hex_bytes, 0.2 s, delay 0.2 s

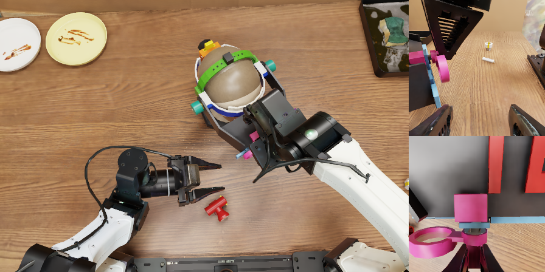R 116 727 219, -14 96 23, 86 0 51, 11. L 7 734 157, 99 11 12, 12 0 -99, 45. Camera 888, -3 94 33, 100 3 0

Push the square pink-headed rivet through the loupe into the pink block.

8457F67F7807840804FFF80080080080080080083A
